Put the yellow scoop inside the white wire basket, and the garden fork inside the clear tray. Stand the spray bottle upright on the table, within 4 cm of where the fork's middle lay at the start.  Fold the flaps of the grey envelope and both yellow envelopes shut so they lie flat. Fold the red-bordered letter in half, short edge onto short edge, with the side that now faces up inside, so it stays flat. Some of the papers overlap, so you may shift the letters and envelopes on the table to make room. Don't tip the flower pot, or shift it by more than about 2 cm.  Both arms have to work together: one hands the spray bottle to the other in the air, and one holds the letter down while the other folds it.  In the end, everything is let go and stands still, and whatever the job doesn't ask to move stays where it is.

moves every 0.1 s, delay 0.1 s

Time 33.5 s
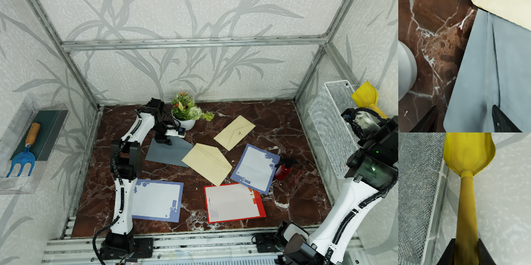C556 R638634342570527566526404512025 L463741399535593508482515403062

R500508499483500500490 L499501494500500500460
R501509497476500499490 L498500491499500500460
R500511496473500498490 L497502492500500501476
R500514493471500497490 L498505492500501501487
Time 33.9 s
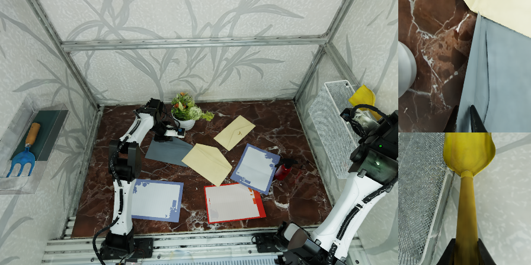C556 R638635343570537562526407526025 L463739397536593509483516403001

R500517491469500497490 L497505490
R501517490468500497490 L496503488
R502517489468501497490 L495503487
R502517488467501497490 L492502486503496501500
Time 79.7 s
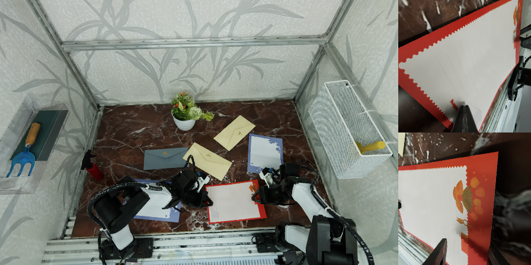C556 R560740321449586508586551506045 L512744317577563493560424474000

L494510499498498505500
L494510499498498505500
L494510499498498505500
L494510499498498505500
R498491501 L494510499498498505500
R497482502 L494510499498498505500
R493472503 L494510499498498505500
R491467503501501499500 L494510499498498505500
R485466499499501497500 L494510499498498505500
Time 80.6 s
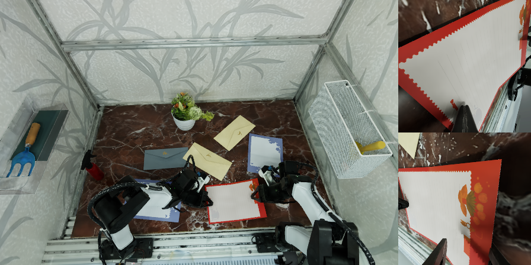C556 R559735322449585509586551509045 L512744317577563493560424474000

R482466496497502496500 L494510499498498505500
R479469496497504495500 L494510499498498505500
R479472497497506493500 L494510499498498505500
R478477498497507492500 L494510499498498505500
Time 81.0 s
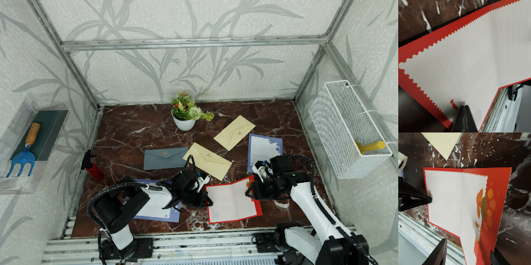C556 R549723320449586507586550514045 L512744317577563493560424474000

R477478500498508491500 L494510499498498505500
R475482503499509490500 L494510499498498505500
R473486505500510490500 L494510499498498505500
R472493507501510490500 L494510499498498505500
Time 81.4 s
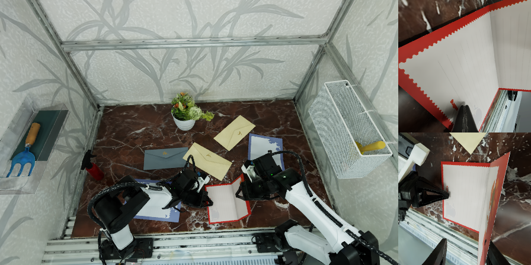C556 R537717317454589503588545515045 L512744317577563493560424474000

R471496510503511491500 L494510499498498505500
R469499513504511492500 L494510499499498505500
R466501515506510494500 L494510499499498505500
R465505516506509495500 L492499499498498505500
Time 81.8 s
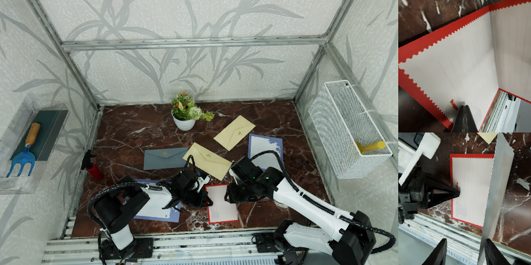C556 R528718314462592501592538513045 L512744317577563493560424474000

R465508516507509496500 L489488500498498505500
R466514517508508496500 L477482505499498505500
R466519517508507496500 L467477509499499504500
R469519517508507497500 L468475511
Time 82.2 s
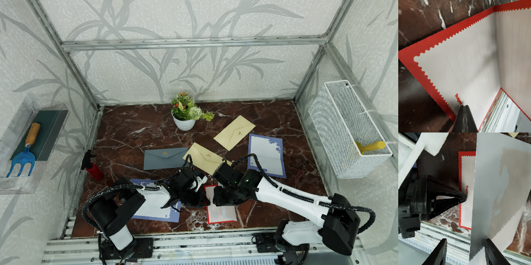C556 R516725313469595502594531511045 L506743319573568495565428478000

R472523518508507498500 L468473508
R474525518509506499500 L468472505499505498500
R477525518508505499500 L472472504500505497500
R483526516508505499500 L474470504500505496500
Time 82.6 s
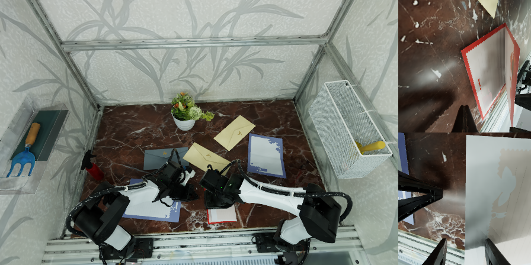C556 R509733313472596503596528510045 L494740323571571496569430481000

R488527515507505499500 L477467505501506494500
R493526514507504499500 L478466507502506494500
R498527512506504499500 L480466507502506493500
R500518512506503499500 L491471501502506493500
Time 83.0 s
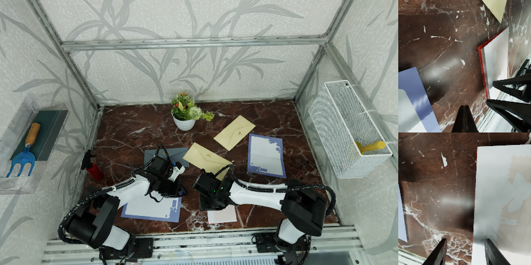C556 R505741314473596504596527509045 L483736326570571495570431482000

R501512511506503499500 L499475497502506493500
R501512511506503499500 L506478496502505493500
R501512511506503499500 L508478499503504493500
R501512511506503499500 L509477502503503493500
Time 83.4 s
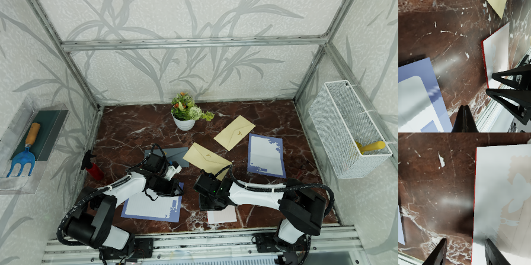C556 R505741314473596504596527508045 L481736325570571492569430481000

R501511511506503499500 L509477503504502493500
R501501511506502499500 L508480503504502494500
R501491511506502499500 L506487501502501496500
R506480512513502500500 L503495500
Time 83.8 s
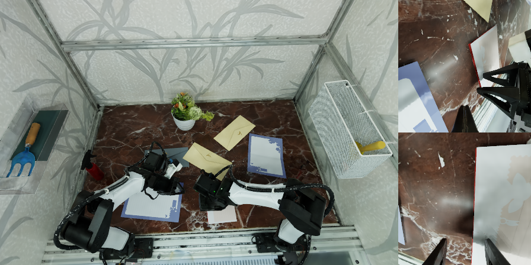C556 R505741314473596504596527508045 L482731326573568494565428477000

R510469513519503500500
R516459513526503501500
R522458513529504500500
R528463515531505498500
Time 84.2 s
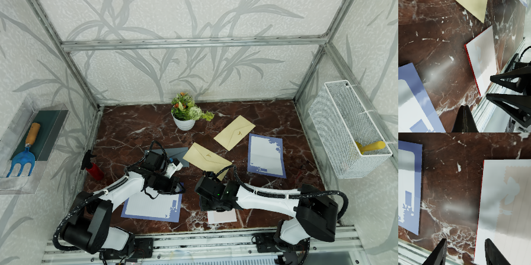C556 R506730314466592520594531515045 L483730326574567493564427477000

R528467517530506497500
R524476517525507496500
R521478518522507496500
R520480517520507497500
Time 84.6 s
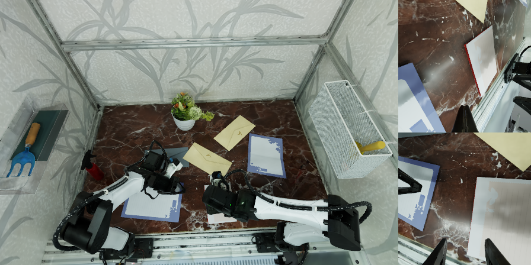C556 R510722315465585539594528521045 L483730326574567493564427477000

R520480515519506497500
R518480514518506498500
R515483513516505498500
R515487513515505498500
